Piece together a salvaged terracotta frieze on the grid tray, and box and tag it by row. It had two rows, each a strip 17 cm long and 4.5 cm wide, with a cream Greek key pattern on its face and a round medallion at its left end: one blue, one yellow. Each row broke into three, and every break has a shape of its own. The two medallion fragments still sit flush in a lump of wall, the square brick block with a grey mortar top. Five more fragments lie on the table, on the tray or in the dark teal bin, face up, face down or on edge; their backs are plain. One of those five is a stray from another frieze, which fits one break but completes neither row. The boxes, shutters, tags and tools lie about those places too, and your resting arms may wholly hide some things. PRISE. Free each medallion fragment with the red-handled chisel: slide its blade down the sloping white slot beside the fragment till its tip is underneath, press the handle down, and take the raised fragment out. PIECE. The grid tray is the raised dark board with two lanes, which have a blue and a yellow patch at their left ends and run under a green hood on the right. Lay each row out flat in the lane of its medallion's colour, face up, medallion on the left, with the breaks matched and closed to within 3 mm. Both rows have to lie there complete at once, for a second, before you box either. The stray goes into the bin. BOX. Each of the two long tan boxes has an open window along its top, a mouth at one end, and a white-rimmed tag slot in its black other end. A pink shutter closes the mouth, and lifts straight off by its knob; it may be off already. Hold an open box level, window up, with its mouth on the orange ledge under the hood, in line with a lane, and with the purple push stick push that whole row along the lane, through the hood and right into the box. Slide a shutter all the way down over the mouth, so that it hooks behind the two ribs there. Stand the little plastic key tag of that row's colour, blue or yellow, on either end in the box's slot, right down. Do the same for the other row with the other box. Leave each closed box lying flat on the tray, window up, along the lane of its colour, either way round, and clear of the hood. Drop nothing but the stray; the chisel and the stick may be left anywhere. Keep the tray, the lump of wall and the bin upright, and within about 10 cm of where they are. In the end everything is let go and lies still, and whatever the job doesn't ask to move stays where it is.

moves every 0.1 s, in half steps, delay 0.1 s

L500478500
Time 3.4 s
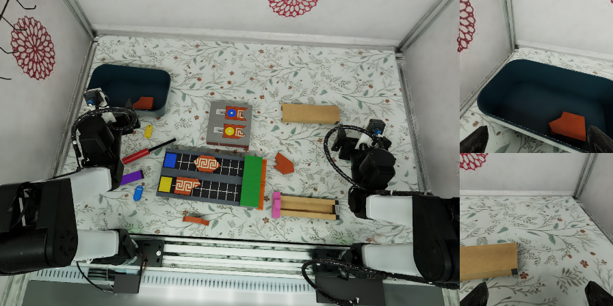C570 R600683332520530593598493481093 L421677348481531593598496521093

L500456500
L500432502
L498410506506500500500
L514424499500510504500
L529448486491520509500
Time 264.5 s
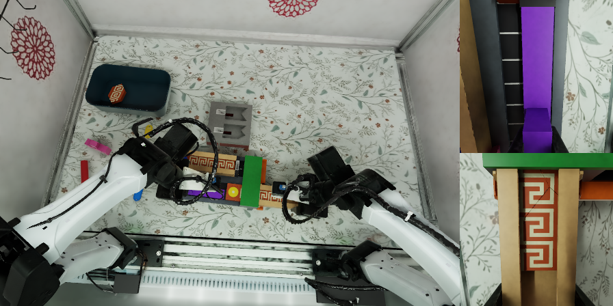C570 R550689280468595505513499599056 L476686288518598496486498401020

R500504498 L543498509
R500504498 L533498512
R500504498 L523498513
R500504498 L513498513
R500504498 L511498513
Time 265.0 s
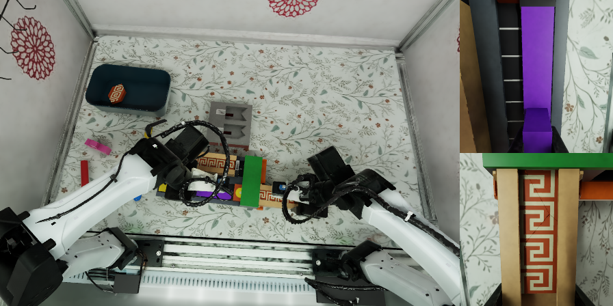C570 R550689280468595505513499599056 L480686287518598495487498401020

R500504498 L511498513
R500504498 L511498513
R500504498 L517498513
R500504498 L521498511
R500504498 L522498507
R500504498 L522498505
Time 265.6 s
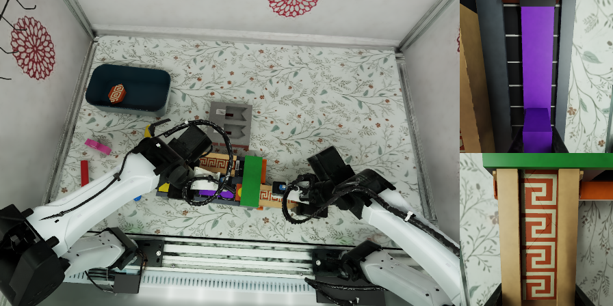C570 R550689280468595505513499599056 L483686288518598497487499401020

R500504498 L520498503
R500504498 L522498503
R500504498 L524496500
R500504498 L528496500
R500504498 L532498500
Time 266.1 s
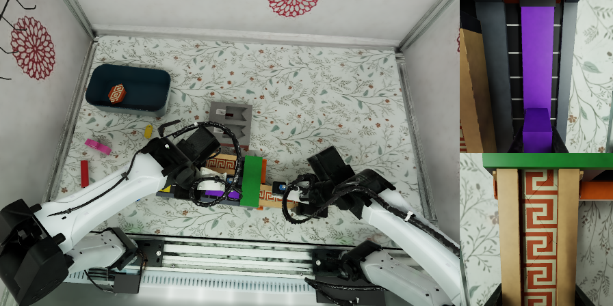C570 R550689280468595505513499599056 L487686288518598497487499401020

R500504498 L534498500
R500504498 L536498500
R500504498 L536496500
R500504498 L526498502
R500504498 L522498503
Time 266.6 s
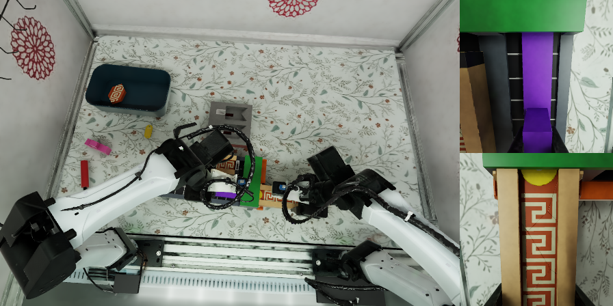C570 R550690280468595505513499599056 L493686287518598497487499401020

R500504498 L520498503
R500504498 L524496502
R500504498 L518496503
R500504498 L518498503
R500504498 L518498503
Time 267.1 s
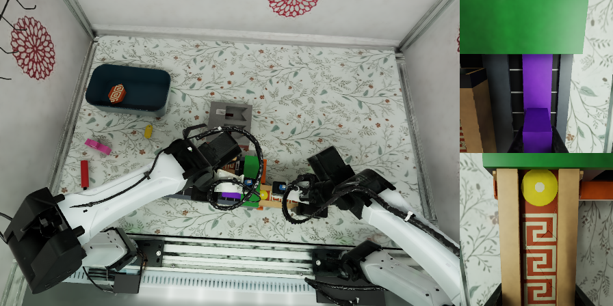C570 R550690280468595505513499599056 L496686287518598497487499401020

R500504498 L522498503
R500504498 L522498503
R500504498 L514498503
R500504498 L508498503
R500504498 L504496504
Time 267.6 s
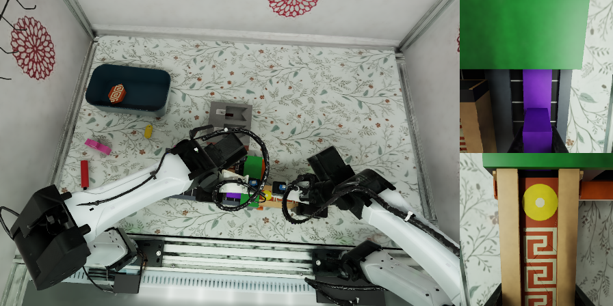C570 R550690280468595505513499599056 L498686286518598497487499401020

R500504498 L504496504
R500504498 L504496504
R500504498 L504496504
R500504498 L504498502
R500504498
R500504498
R500504498
R500504498
R500504498 L480500505
R500504498 L456500509
R506504500 L429500511
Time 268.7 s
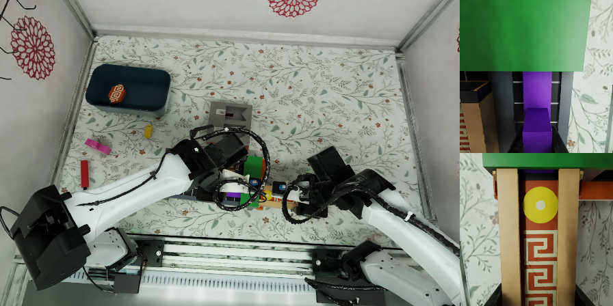C570 R550690280468595505513499599056 L498686288518598498488500401020

R512502499500500502490 L404500506
R514502499 L418498497
R512502497 L423500493498506500490
R512500497 L425504493496506502490
R520486495 L439492490496506502490
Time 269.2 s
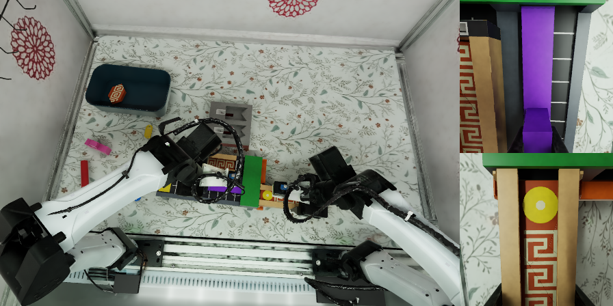C570 R550690280466594505512499599056 L485685291520598500490502401020

R530470494 L459474485496506502490
R526462494 L478462477494508502490
R516454495 L485454481494506502490
R504448502 L473436484496498500490
R504448504 L457426481494488500490
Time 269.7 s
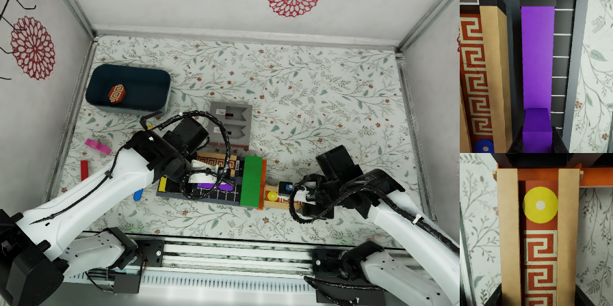C570 R553687279468595504513501599056 L481679292519598501489503401020

R504456502 L457442479494488500490
R490442501 L434438478492478501490
R476426502 L416436477490468503490
R456412507 L407448480490460501490
R446412507 L414464477492462501490
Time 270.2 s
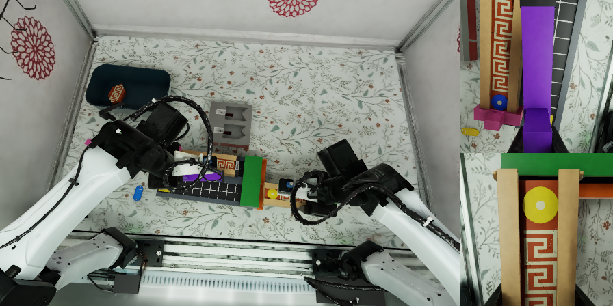C570 R550677281466594505511498599056 L470665294520598506506505400020

R444422504 L422488473488466501490
R466444502496508498490 L446500471488478501490
R460452505496508498490 L442510474488474501490
R450458505498508498490 L434518474490470499490
R444458508500506498490 L432522476490470499490
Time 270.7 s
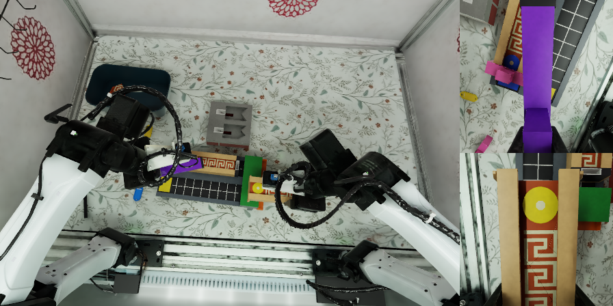C570 R539669281467594503510500600056 L458663294519598510527505404020

R433464510502506502490 L430522476490468497490
R429472517502508502490 L430522478492470497490
R435478516504508502490 L438522478492474497490
R425478521506508504490 L440522478492474497490
R419474525508508505490 L438522478494472494490
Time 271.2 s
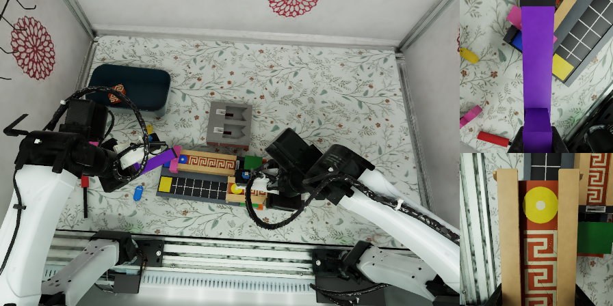C570 R526668281470595500510503600056 L443665294516598514550504413020

R430470527509508507490 L451522479494478494490
R424472529509506509490 L449524481496476494490
R422474527509506507490 L449526485496476494490
R435472524509506507490 L461522486498482494490
R427472523509504507490 L463534488498484494490
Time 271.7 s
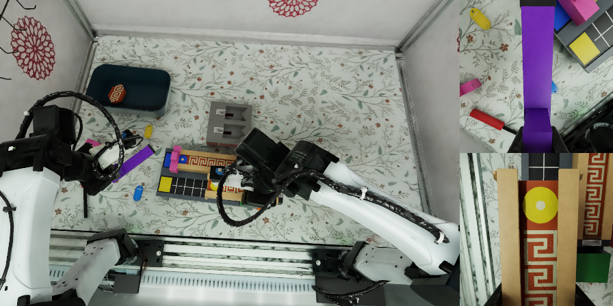C570 R512668283470595501510502599056 L430668293513598516569503428020

R427472523509506507490 L467546490498484494490
R415474526509504507490 L461560490497480492490
R413480522507504508490 L461564492498482494490
R423492521507504508490 L468562498500484494490
R427498523507506508490 L472560500502486494490
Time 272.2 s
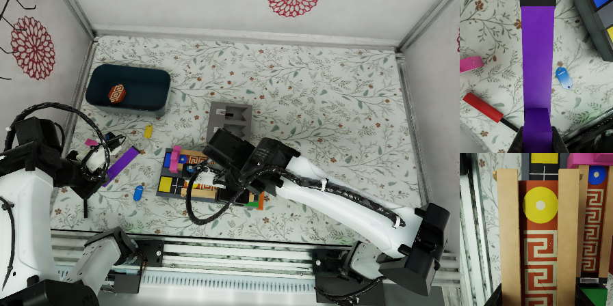C570 R498669285470595501510502599056 L422677292512598517578501438020

R435506522507506508490 L476558500502488496490
R437510524509504507490 L480556499502490496490
R441510524509504509490 L488556499502494494490
R443508524509504511490 L492554497502496494490
R445504524509504511490 L498552496
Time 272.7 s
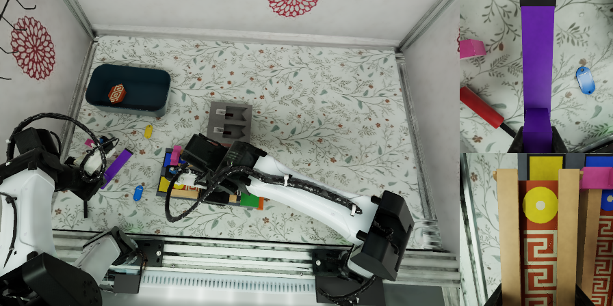C570 R489678286471596501512503599056 L416687293511598518584501445020

R445500524509502511490 L504550496
R449500523511502511490 L508546495
R455498521511502511490 L510542493
R465490520509502511490 L510530493
R471492518509502509490 L509528491
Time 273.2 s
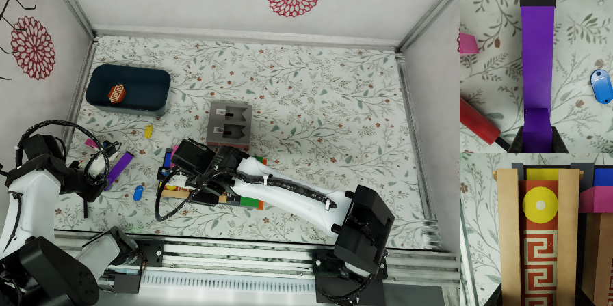C570 R484684287470595502512502599056 L415694293510598519584502445020

R475494518507502510490 L511526491
R479496515507502508490 L513528487500500494490
R483500513507502508490 L515526485497500492490
R485502513506502506490 L513524487497502492490
R489504511504502506490 L513520487497502492490
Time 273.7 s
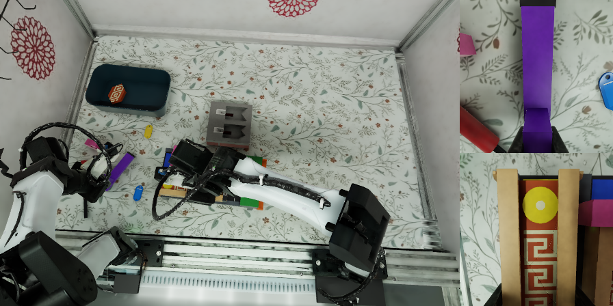C570 R482686288468595503512501599056 L415697294510598520584503445020

R489498511504502504490 L513524485497502492490
R491494511504502504490 L515526483497502492490
R491492511504502504490 L515524483497502492490
R491488511506502506490 L515518485497502492490
R491488511506502506490 L515512485497502492490
